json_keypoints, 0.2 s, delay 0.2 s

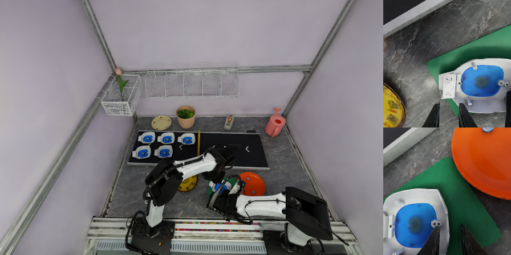R 182 -63 29, 63 -14 -76, -47 -85 -23, 25. L 238 30 71, 5 -2 -100, -41 -91 0, 22. Camera -100 89 894, 64 8 -76, 9 -100 -3
{"right": {"points": [106.1, -45.4, 120.3, 192.7, -43.6, 34.2, 171.7, -81.9, 24.0]}, "left": {"points": [231.5, 32.0, 191.0, 229.5, 10.6, 71.1, 246.7, 48.7, 71.3]}}

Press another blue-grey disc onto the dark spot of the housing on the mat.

{"right": {"points": [115.3, -73.2, 167.8, 201.6, -50.0, 84.6, 183.4, -87.7, 67.5]}, "left": {"points": [219.2, 67.2, 195.4, 222.7, 41.6, 76.4, 237.3, 80.5, 75.8]}}
